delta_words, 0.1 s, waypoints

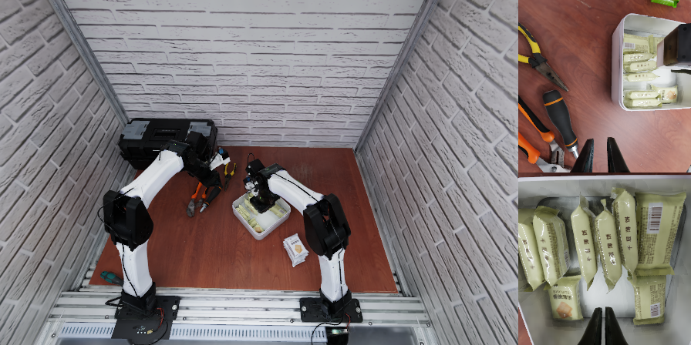R 25 820 458, -8 99 8, 77 1 64, 2. L -155 743 524, 43 89 12, 64 -21 -74, 16. Camera 900, 1 79 61, 100 -1 0

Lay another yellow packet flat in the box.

R left 1 away 3 tipaway 0 close 1 L right 0 tipaway 0 close 1
